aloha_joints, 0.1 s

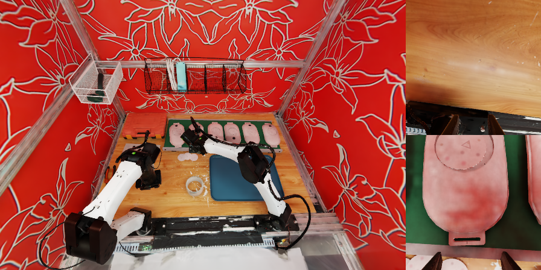R joints 50 132 107 -41 27 42, 407 54 59, 58 -1 -81, 2 -100 2, 58. L joints -14 63 51 -79 0 -24, 146 265 119, 0 0 -100, 18 -98 0, 31. Camera -150 61 856, 63 -4 -78, -3 -100 2
[-0.250, 1.097, 0.893, -1.376, 0.004, -0.425, 0.34, 0.868, 2.310, 1.870, -0.710, 0.465, 0.742, 0.64]

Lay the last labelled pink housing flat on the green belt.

[-0.250, 1.097, 0.893, -1.376, 0.004, -0.425, 0.33, 0.945, 2.141, 1.705, -0.609, 0.597, 0.761, 0.64]
